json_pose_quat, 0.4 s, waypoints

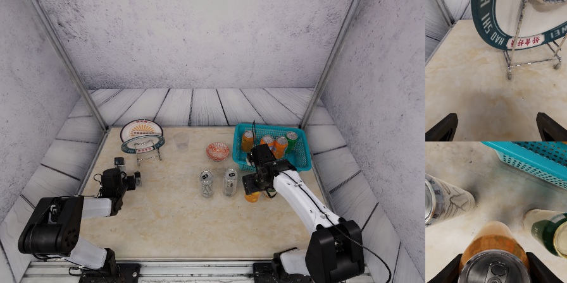R 283 -227 140, 34 8 -94, 24 -97 0, 66. L 384 329 70, 86 12 -50, 11 -99 -6, 88. Camera -140 -64 884, 66 0 -75, 0 -100 -1
{"right": {"position": [0.283, -0.227, 0.140], "rotation": [0.021, -0.977, -0.118, -0.177], "gripper": 0.066}, "left": {"position": [0.384, 0.329, 0.070], "rotation": [0.054, -0.864, -0.031, -0.499], "gripper": 0.088}}

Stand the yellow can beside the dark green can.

{"right": {"position": [0.299, -0.221, 0.118], "rotation": [0.031, -0.963, -0.130, -0.235], "gripper": 0.025}}
